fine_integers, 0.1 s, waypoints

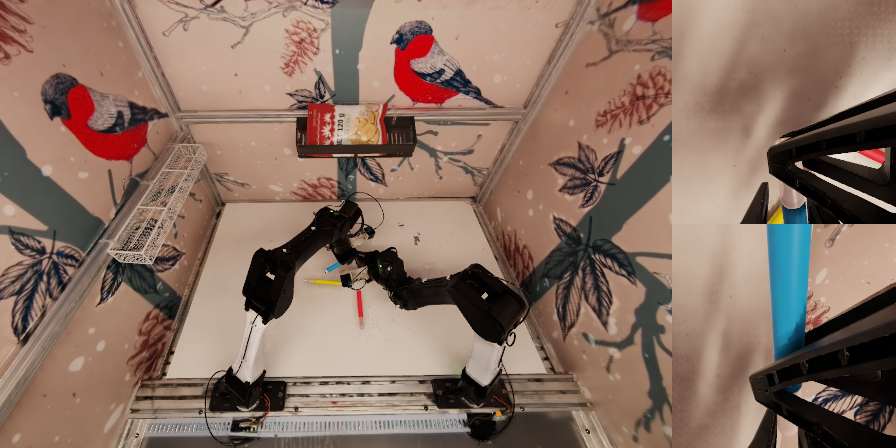R 396 -11 96, 78 53 -35, 31 16 94, 14. L 384 24 95, 12 -20 -97, -88 -47 -1, 26. Camera -118 64 881, 64 0 -77, -1 -100 0
39576,-1091,9570,10797,19441,13824,1415,38366,2447,9458,25813,-15590,3105,2629

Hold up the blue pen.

40422,-3114,8762,11308,19158,13131,0,37089,3966,9818,26138,-15505,2022,2728
